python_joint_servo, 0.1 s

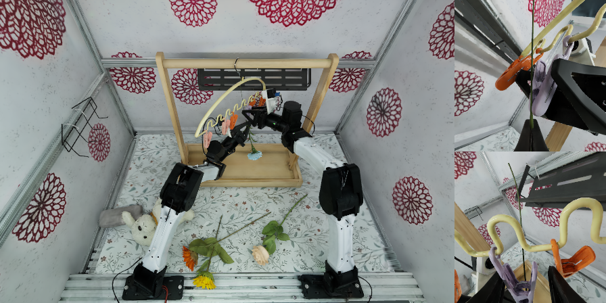R joints 15 125 106 15 -41 21, 567 -35 317, 55 84 -3, 77 -52 -38, 47. L joints -26 143 96 75 21 -46, 548 -37 265, 57 -69 44, -79 -33 51, 1. Camera -122 59 891, 64 -1 -77, -1 -100 0
right.servo_j([0.262, 2.178, 1.842, 0.264, -0.723, 0.370])
right.gripper.move(0.047)
left.servo_j([-0.459, 2.490, 1.671, 1.304, 0.367, -0.801])
left.gripper.move(0.001)

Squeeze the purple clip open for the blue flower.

right.servo_j([0.272, 2.175, 1.861, 0.265, -0.702, 0.383])
left.gripper.move(0.000)
